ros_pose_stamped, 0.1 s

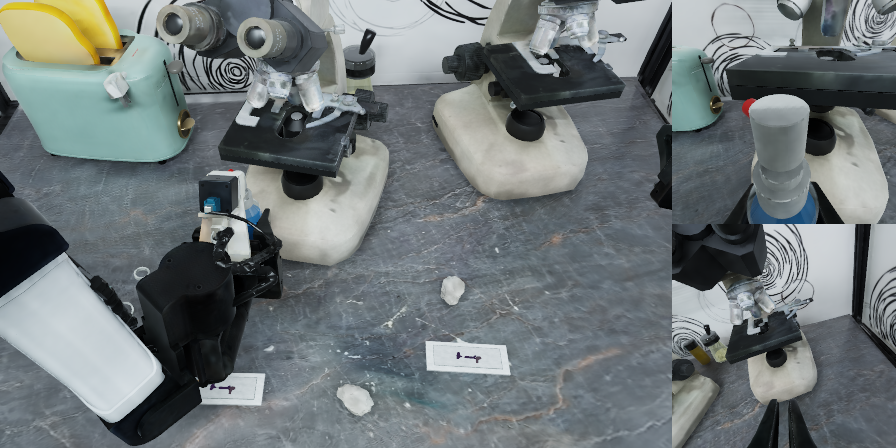R 335 -340 216, 98 1 -18, -4 -96 -26, 10. L 349 95 105, 99 -14 -10, -14 -99 0, 34. Camera -59 3 553, 66 -1 -75, -4 -100 -2
right_pose: {position: {x: 0.3354, y: -0.3396, z: 0.2164}, orientation: {x: -0.760, y: 0.101, z: -0.636, w: 0.089}}
right_gripper: {position: 0.0099}
left_pose: {position: {x: 0.3487, y: 0.0949, z: 0.1050}, orientation: {x: 0.741, y: -0.049, z: 0.668, w: 0.047}}
left_gripper: {position: 0.0339}

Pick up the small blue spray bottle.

right_pose: {position: {x: 0.3347, y: -0.3295, z: 0.2177}, orientation: {x: -0.774, y: 0.032, z: -0.625, w: 0.093}}
right_gripper: {position: 0.0001}
left_pose: {position: {x: 0.3344, y: 0.0672, z: 0.0884}, orientation: {x: 0.752, y: -0.032, z: 0.658, w: 0.021}}
left_gripper: {position: 0.0000}
